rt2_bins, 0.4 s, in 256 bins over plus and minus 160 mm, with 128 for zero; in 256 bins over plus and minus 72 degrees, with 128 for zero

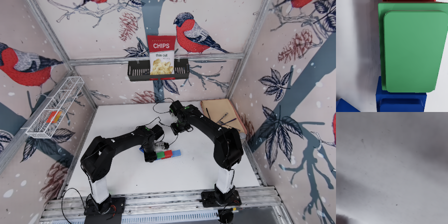R 357 -109 138, 22 11 -97, 42 -91 0, 53. L 245 73 50, -1 2 -100, -98 -18 0, 73. Camera -125 -28 871, 66 -2 -75, -5 -100 -2

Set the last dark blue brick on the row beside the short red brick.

0 128 128 128 128 128 128 104 124 159 162 115 129 136 46
